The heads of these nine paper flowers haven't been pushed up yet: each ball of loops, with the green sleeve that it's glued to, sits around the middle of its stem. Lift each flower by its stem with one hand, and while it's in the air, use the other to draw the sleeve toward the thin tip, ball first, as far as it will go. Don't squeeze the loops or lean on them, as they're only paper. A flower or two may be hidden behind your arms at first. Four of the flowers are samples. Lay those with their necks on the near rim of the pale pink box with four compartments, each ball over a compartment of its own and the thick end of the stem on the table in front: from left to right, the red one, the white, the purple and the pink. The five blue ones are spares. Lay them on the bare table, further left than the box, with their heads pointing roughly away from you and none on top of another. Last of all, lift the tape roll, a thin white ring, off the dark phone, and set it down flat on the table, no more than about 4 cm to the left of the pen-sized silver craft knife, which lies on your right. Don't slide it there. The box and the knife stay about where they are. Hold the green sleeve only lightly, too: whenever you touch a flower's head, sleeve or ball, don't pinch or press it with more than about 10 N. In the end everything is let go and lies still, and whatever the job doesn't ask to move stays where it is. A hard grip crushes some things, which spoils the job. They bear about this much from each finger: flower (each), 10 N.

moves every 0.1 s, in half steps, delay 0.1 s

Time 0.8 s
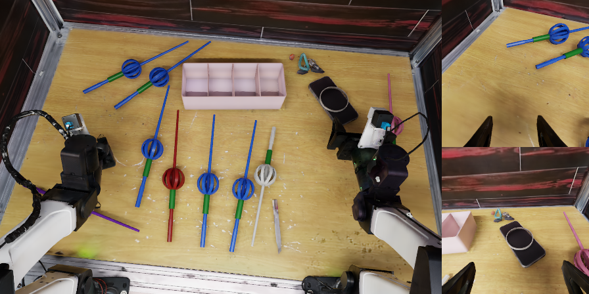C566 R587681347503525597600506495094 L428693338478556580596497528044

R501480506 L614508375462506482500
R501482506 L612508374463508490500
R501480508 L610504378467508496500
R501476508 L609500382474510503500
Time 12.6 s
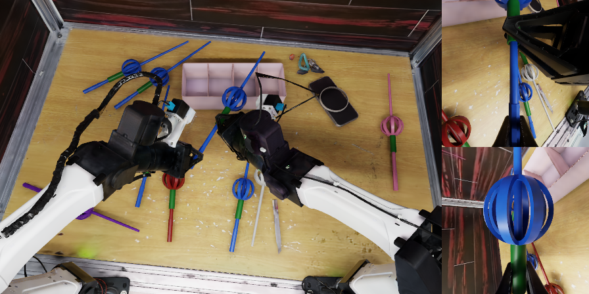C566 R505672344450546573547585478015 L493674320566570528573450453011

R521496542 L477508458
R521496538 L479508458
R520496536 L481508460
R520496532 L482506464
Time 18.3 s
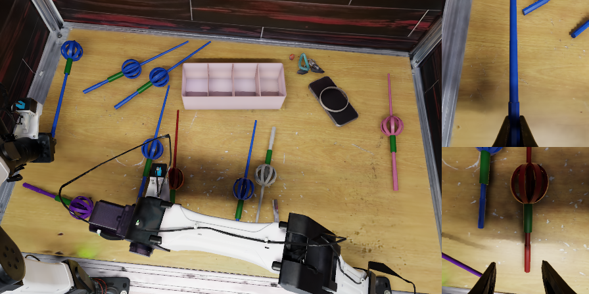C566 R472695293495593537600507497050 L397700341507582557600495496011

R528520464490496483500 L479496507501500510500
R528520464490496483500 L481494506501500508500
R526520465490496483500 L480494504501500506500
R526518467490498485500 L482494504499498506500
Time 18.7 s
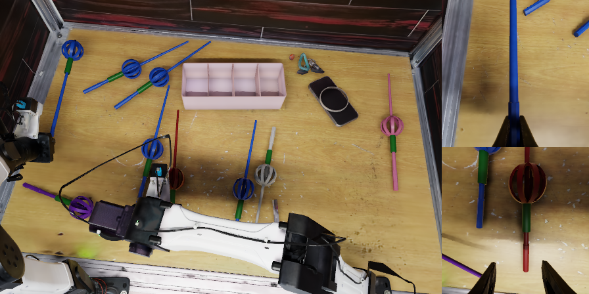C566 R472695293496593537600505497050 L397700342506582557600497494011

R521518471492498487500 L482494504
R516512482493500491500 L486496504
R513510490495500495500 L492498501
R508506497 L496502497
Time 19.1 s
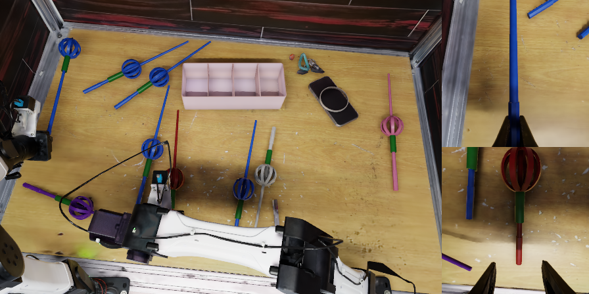C566 R475696289501594534600500498050 L395699343504582557600499495011

R504504500
hold
hold
R498496502
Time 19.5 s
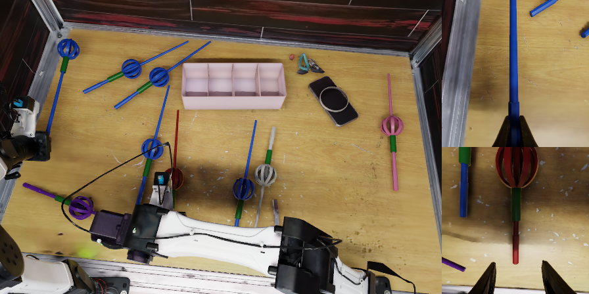C566 R476698288502594533600498498050 L394699342503582557600500495011

R498496502
R498496502
R498496504
R496494502
R496494502
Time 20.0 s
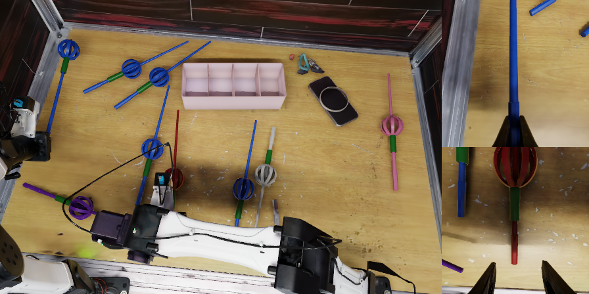C566 R476698288502594533600498498050 L394699342503582556600500495011

R496494502
R496494502
R498494502
R498494502
R494500503500500504490 L499504506504500502500
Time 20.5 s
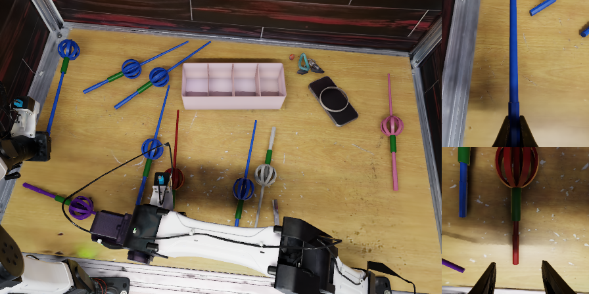C566 R476698288502594533600499498050 L394699342503582556600500495011

R488506501501500506490 L495508511506500503500
R488524501501502506494 L495528513506500503500
R490542499 L497548508506500501500
R494558499 L502568500
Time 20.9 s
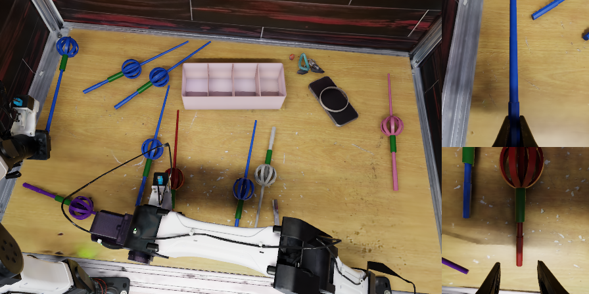C566 R474699289500594534600501498040 L394701344502581558600501495011

R494570497 L505574493500500498500
R496574497500504498500 L505556493500500498500
R498578496 L503542496500500500500
R499568494499502494500 L504522498
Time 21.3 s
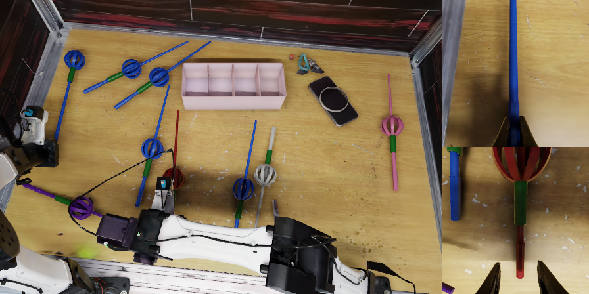C566 R474706289499594534600502497040 L394711343503583556600499495011

R505558493499502494500 L503514496
R503540494 L503510496
R503530494 L505510493
R503524494 L505510493
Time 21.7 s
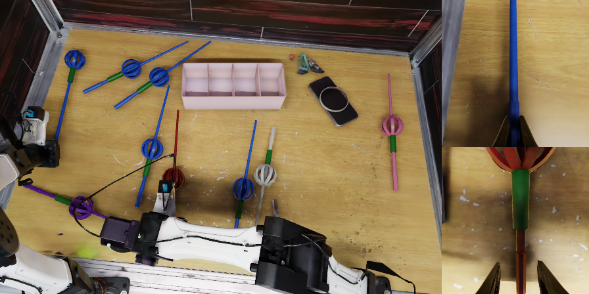C566 R474712289500594534600501496040 L394712343503582557600500495011

R503524494499500494500 L505512491
R505524493499498494500 L505510493
R505524493499498494500 L503506496
R505520493499498494500 L502504498
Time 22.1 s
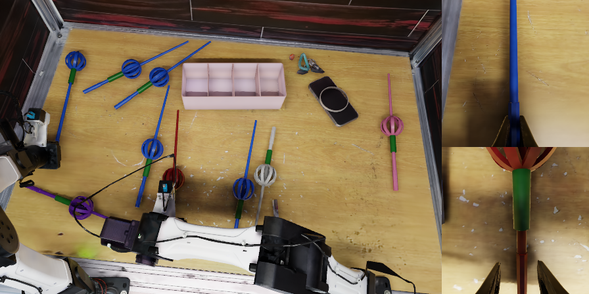C566 R474713289500594534600501495040 L394713342503582557600500495011

R503514496
R502506498
hold
hold
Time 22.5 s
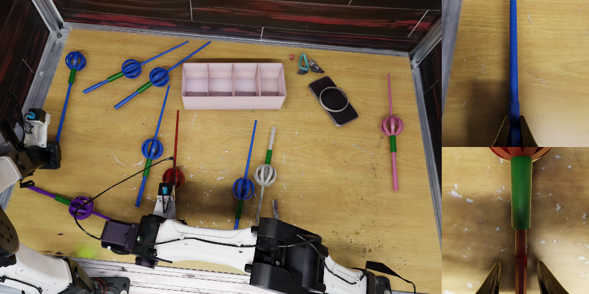C566 R475715288502594533600500496040 L394713342503582557600500495011

hold
R502502500500500498469 L502502498500500498516
R502502500500500498469 L502502498500500498516
R502502500500500498484 L502502498500500498510
hold
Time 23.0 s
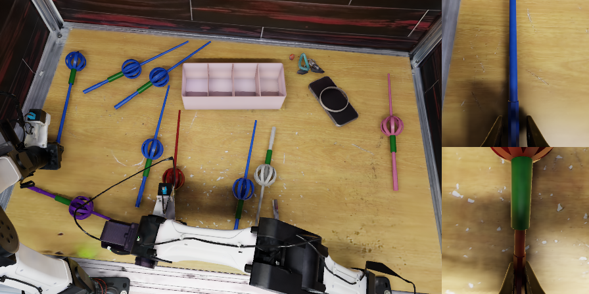C566 R474715288501594534600500496011 L394714342503582557600500495026

R504502500
hold
R508496499500500496500 L503496496498502498500
R512492499499500494500 L505494491496502497500
R516474498499500492500 L509478489495500495500
R516454500499502494500 L513460488497500492500
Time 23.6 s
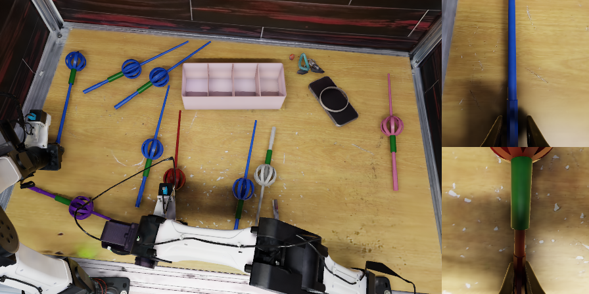C566 R476714288504594533600497496011 L395714342504583556600499495026

R508420515502502500500 L531432490500498484513
R500392530503504508500 L544406499508496479513
R497370561505504524500 L574386511514494468508
R500358585504502534500 L602384512517496460500
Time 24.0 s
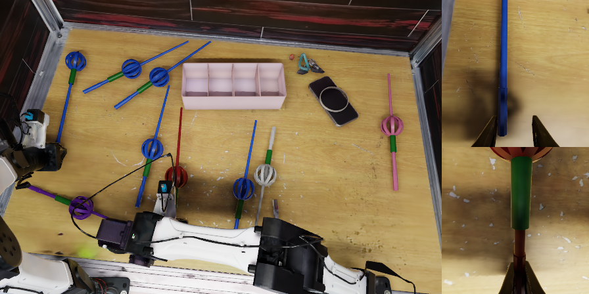C566 R477707289507594533600494496011 L399706339509583556600491498039

R511350611500496550500 L638394509514500446500
R513350623496488563500 L656402503509502439500
R520364618495480571500 L663410498502506433500
R520376612497472577500 L666412494496508430500
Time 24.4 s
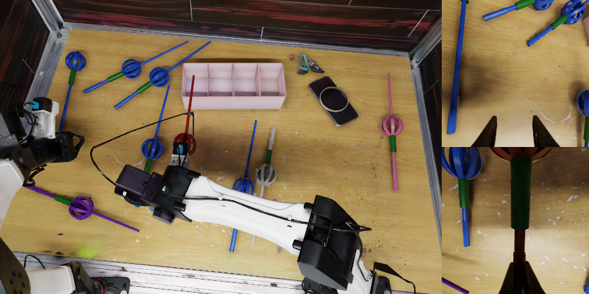C566 R484689308488595530599515492011 L421692340530575559594467494039

R515396589502470570500 L666410492490510431500
R506406570508470564500 L666402494486514431500
R491420545510474551500 L665394498484516433500
R483432526511478539500 L663392496478518434500
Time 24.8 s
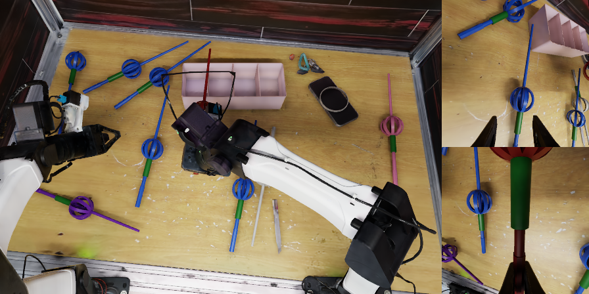C566 R492683321467591525594535495011 L444685339554567551581442491039

R475440513512484531500 L655400495475522441500
R479444509513490525500 L648412494469524447500
R481446508513492523500 L622430495473520459500
R485444510515494520500 L602440494476518467500
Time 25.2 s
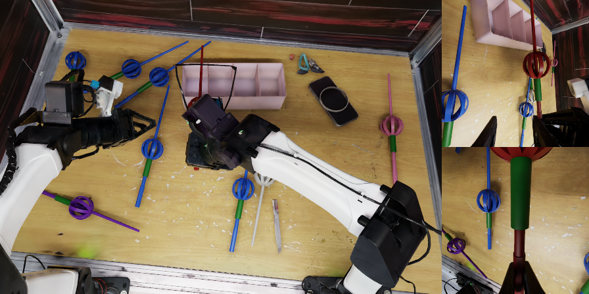C566 R491682322460589522591541500011 L470672339577554534560420491039

R485444512515496520500 L566452496485512478500
R485444510515496520500 L544458501492508485500
R487448510514498518500 L524468501497506490500
R489464507510498513500 L516472502501504492500
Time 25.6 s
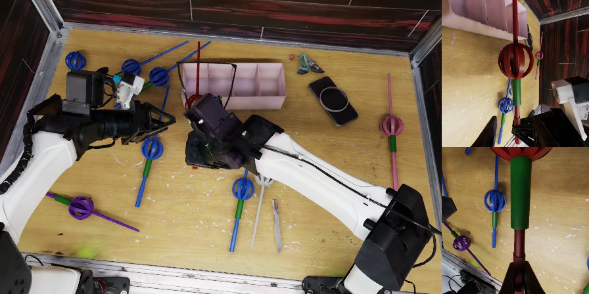C566 R490678322456586524589545503011 L478669339582550527553415495039

R493486507505498505500 L512474501503504494500
R498504504 L510476501503504496500
R500508502 L510476501503504496500
R500508502 L510476501505504495500
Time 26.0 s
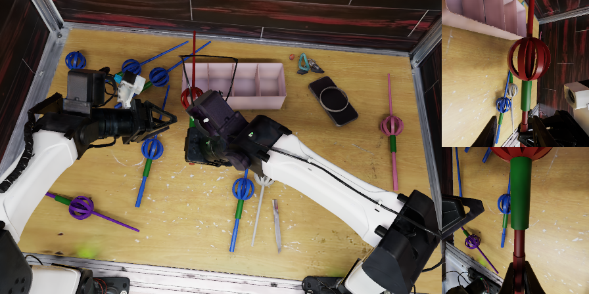C566 R489674323451583527587549506011 L478668339583550526552415496039

R500508502 L510480501503502496500
R500508502 L506486499
R500508502 L504488502
R500508502 L500490502
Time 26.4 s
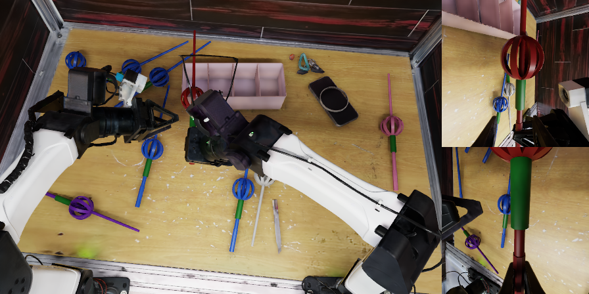C566 R489674323451583527587549506011 L479667339584548525551414496039

R500506500 L500492502
R500506500 L500496502
L500496500
hold
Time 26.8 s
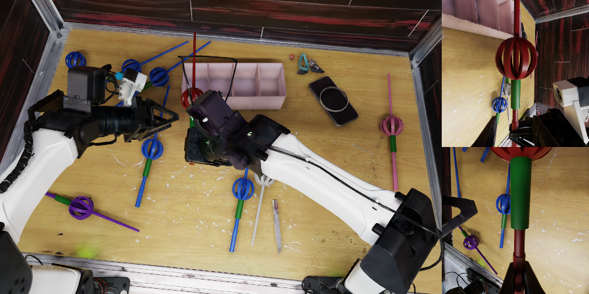C566 R489675323452583526587549505011 L479666339584548526550414495039

hold
hold
L507500505504498500500
L513500510506496499500
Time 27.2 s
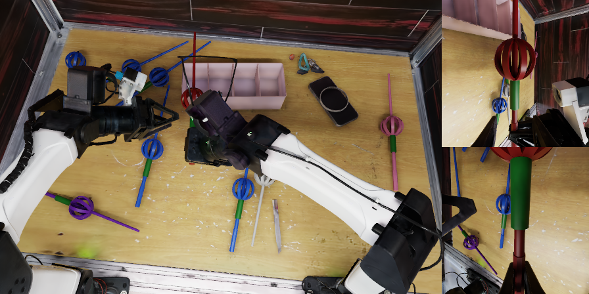C566 R489675323452584526587549505011 L480666339584547526550414495039

L528512513506496501500
L538528512502496502500
L543544509498496504500
L543558509495494505500
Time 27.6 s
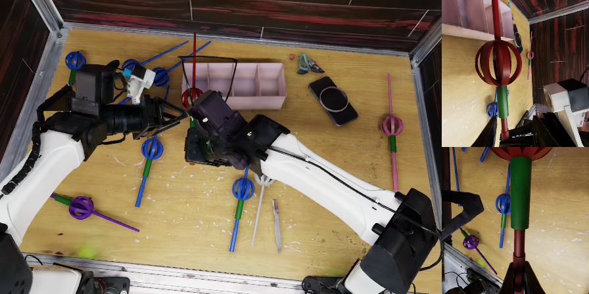C566 R489675323452584526587549505011 L487664339586544526548413489039

L533562510493494507500
L521560508491494507500
R496494500 L507548509493494507500
R494490503 L501544506493494507500
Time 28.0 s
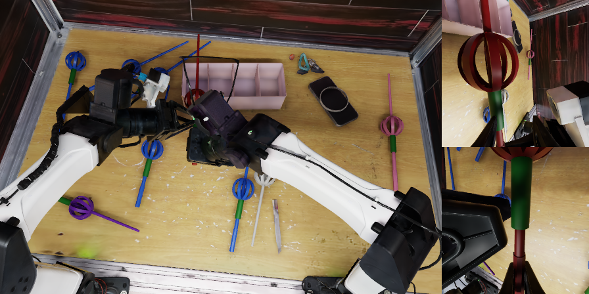C566 R491676324454585526588547504011 L492668340586544526548413489039

R492490501 L498542504493494507500
R492490501 L498544502493496507500
R492490501 L498542502491496507490
R492490501 L496544500491496507490
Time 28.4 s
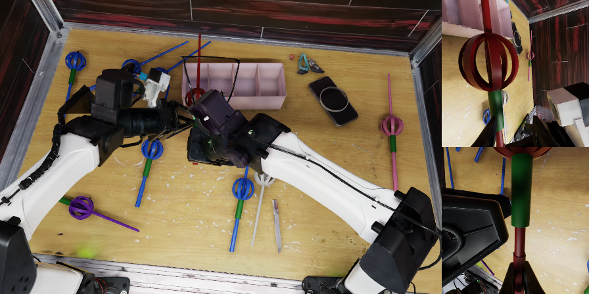C566 R491676324454585526588547504011 L492668340585544527548413489037

R492490501 L498540498491498505493
R490490501503498506500 L498530496493498505500
R492490501 L500516496
L496496502
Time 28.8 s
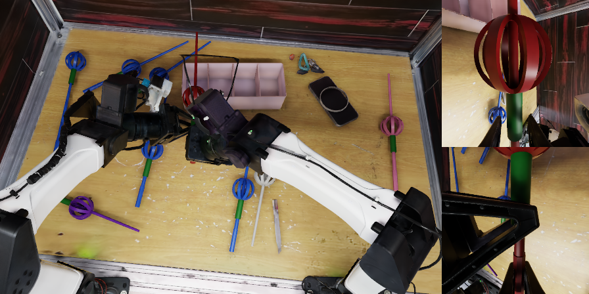C566 R488675324451583527586550505011 L492674339584548525551414494029

R510502497 L495490505502498498484
R510502497 L496490502502498498484
R510504497 L496490502502500498492
R510502499 L496492500
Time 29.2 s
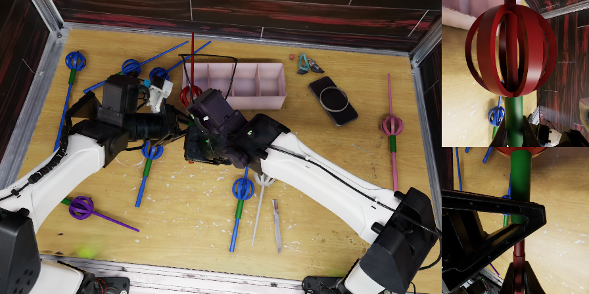C566 R488674324450583526586550505011 L492674340584548526551414494015

R510502499 L498492500
R510502499 L498492500
R507502495 L498492502
R507502493500504498500 L499492506
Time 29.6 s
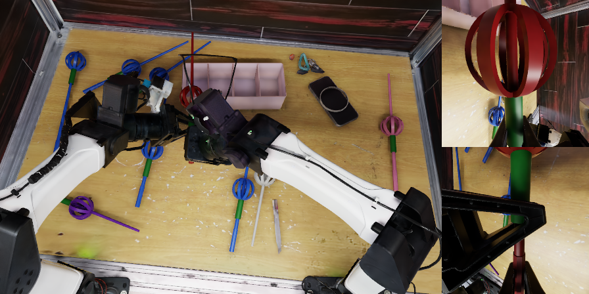C566 R488675324450583526586550506011 L492674339584548525551414494015

R508502485 L500492516
R507502477 L499490526
R508506463 L499492540
R507514455498506498500 L498500549
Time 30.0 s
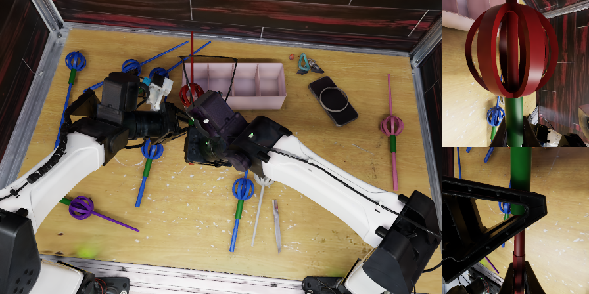C566 R489673321450582527586550507011 L492672341584547526550414493015

R506520451496506498500 L499506555
R504520451496508498500 L499506555
R504518453498508500500 L499504555
R505518455498508500500 L500502552
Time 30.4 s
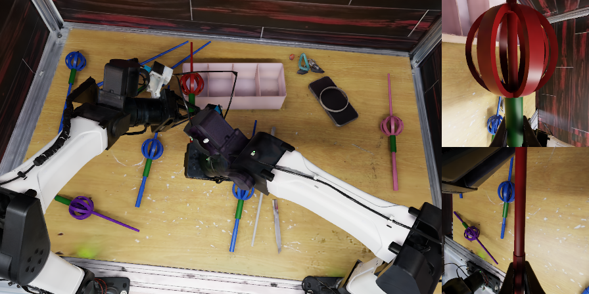C566 R489674314451583526587549507011 L492672348584548526551414494015

R503518459498506500500 L500502550
R504518463498506500500 L502502546
R502518469498506500500 L501504538
R501518474 L502504530
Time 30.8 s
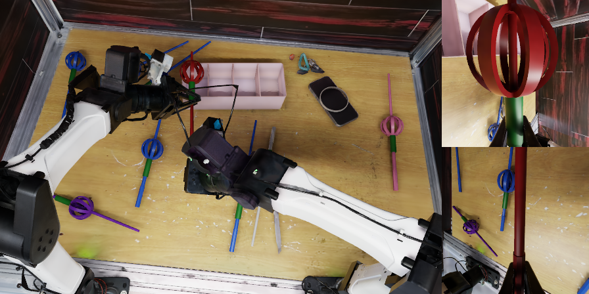C566 R489674307451583527587549507011 L492671356584548527551414494015

R500516484 L500506520
R501516490 L502506516
R501516492 L502506514
R503516490496502498500 L500506516
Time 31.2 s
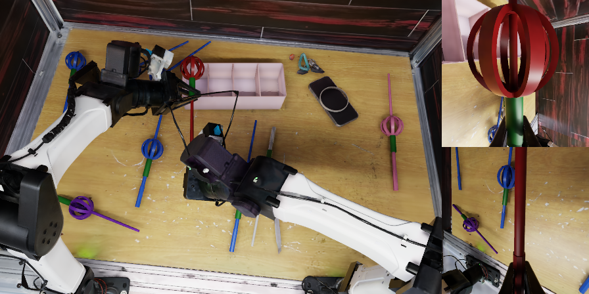C566 R489674305451583528587549506011 L492671358584548526551414494015

R503516490 L500506516
R503516490 L500508516
R503516490 L498508516
R503516490 L498508516
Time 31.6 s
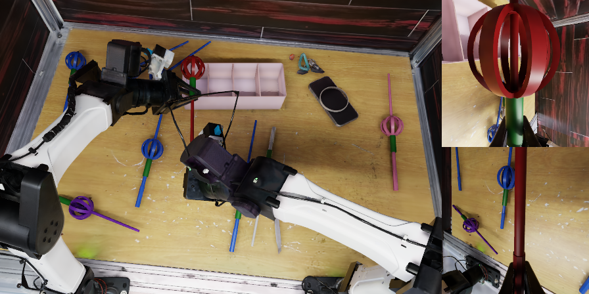C566 R489674305452583528587549506011 L492670358584548525550414494015

R501516490 L498508514
R501512490 L496504515
R501508490 L494498513504496502500
R501506490 L495494513506496501500
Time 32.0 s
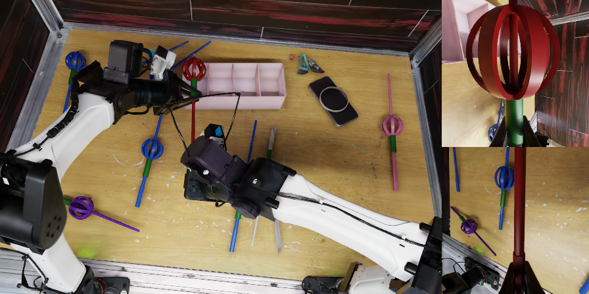C566 R489676305452583529587549505011 L493672358585548523550414495015

R501506490 L497494510506496501500
R503506490 L497494510506498501500
R503506490 L497492508
R503506492 L499492508
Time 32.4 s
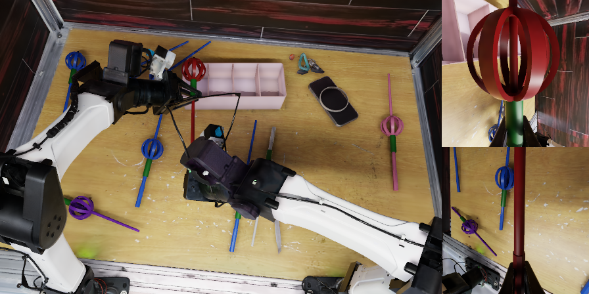C566 R489676305452583529587549505011 L493672358585548523550414494015

R503506492 L499494508
R503506492 L499496506
R503506492 L499496506
R501506492 L499496506
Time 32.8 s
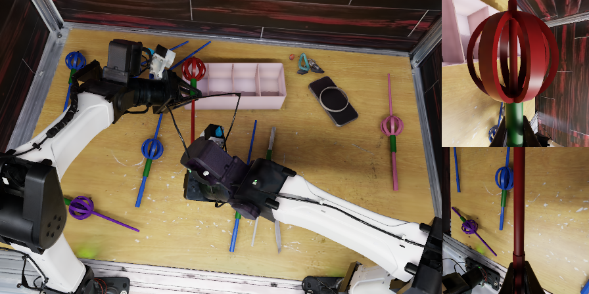C566 R489676305452583529587549505011 L493672359585548524550414494015

R501504492 L498496504
R501504494 L498496504
R499504494 L500496504
R499504494 L500498502
R499502494 L500498502
R499502494
R500502496
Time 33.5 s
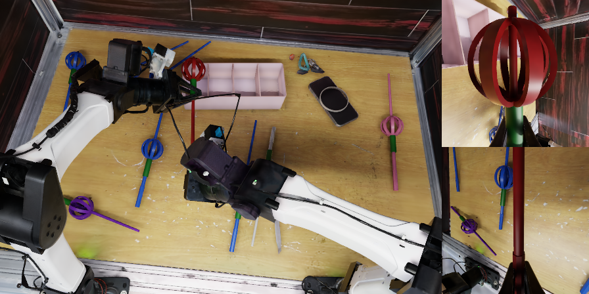C566 R489676305452583528587549505011 L492672359585547525550414493015

R500502496
hold
hold
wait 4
L498500498498498500535
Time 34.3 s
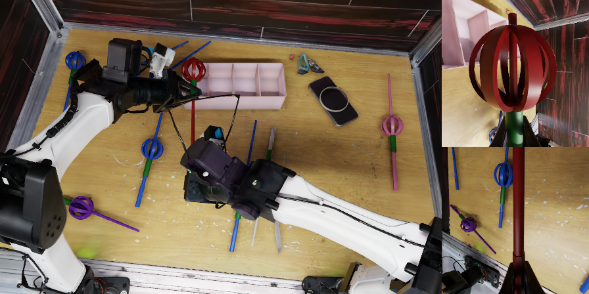C566 R489676304452583527587549505011 L492671359585547525550414493015

L496498498498500500535
R498494518506504503500 L496500482492504499520
R497490527511506505500 L495500472490508499500
R497490525511506505500 L478492470488508499500
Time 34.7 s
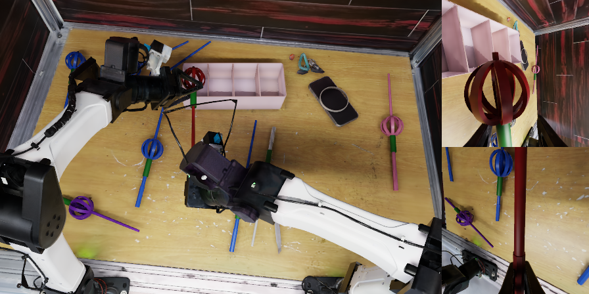C566 R490678301453585522588547505011 L490671362583547529551415491049

R497490525509506505500 L464482468488508499500
R502494534516508498500 L459472463488510497500
R507498543521512491500 L462468452485512496500
R511520559529516470500 L477468446485514494500
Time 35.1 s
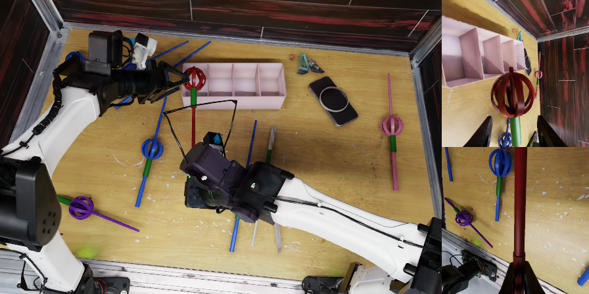C566 R490678301453585523588547505011 L482669366581548534554416491049

R515542573535518453500 L491470445485514494500
R506568584537516437500 L509480444483516492500
R504584584538512429500 L519490443481516492500
R499580577531508436500 L523494443481516490500
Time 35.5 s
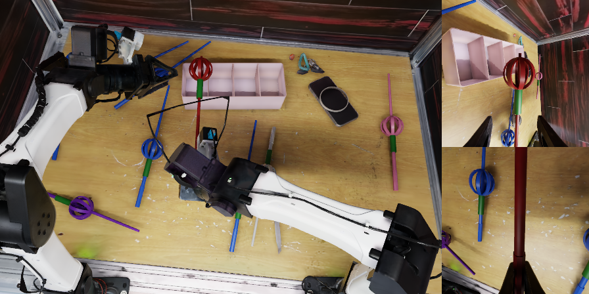C566 R490686310473590536596527502011 L477665366580548535554417490049

R498570567526506447500 L522496445481516490500
R504540548520504463500 L522496445481516490500
R504518534515502476500 L522496447481514492500
R507502521512500484500 L520496451483512492500
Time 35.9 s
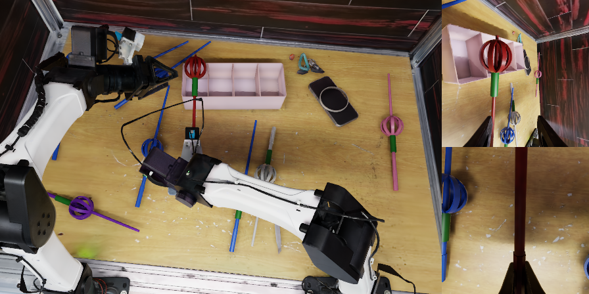C566 R489699318497590543600503501011 L477665364582548532553416491049

R504496518511500489500 L515498460485510494500
R504498516511498491500 L511504471487508495500
R502498514509498491500 L508512481490504499500
R502500514509498491500 L505514491492502501500
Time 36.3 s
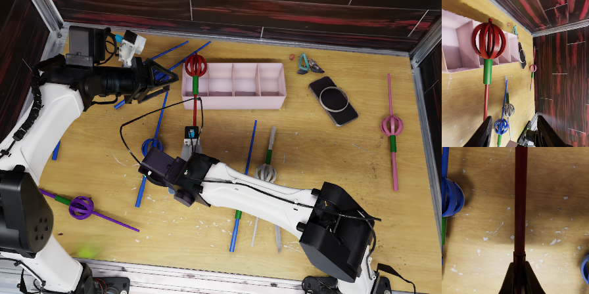C566 R489699318497590544600502501011 L478662360584547528550414492049

R501500512509500491500 L503512496
R501500510507500493500 L502510500
R501500508505500495500 L500508502
R502498504 L500508504
